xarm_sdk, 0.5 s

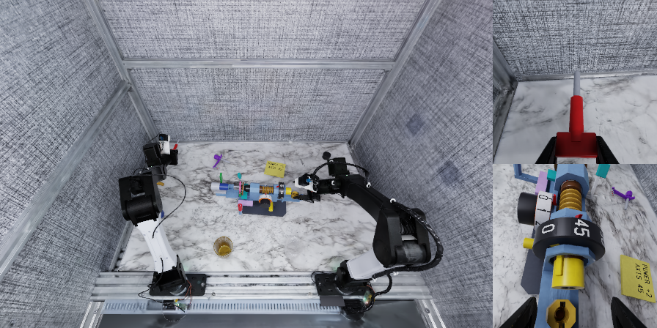R 327 -155 145, 24 79 -56, 95 -7 30, 64. L 569 424 118, 90 -7 -43, -7 -100 1, 33. Camera -132 55 878, 63 0 -78, 0 -100 0
right.set_servo_cartesian([326.5, -155.2, 145.0, 151.6, -50.2, 108.2])
right.set_gripper_position(569)
left.set_servo_cartesian([568.7, 424.2, 117.9, 178.0, -64.7, -2.1])
left.set_gripper_position(298)

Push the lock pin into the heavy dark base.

right.set_servo_cartesian([319.4, -168.4, 130.3, 171.5, -49.7, 91.9])
right.set_gripper_position(459)
left.set_servo_cartesian([492.2, 331.8, 164.1, 174.4, -56.5, 8.0])
left.set_gripper_position(166)
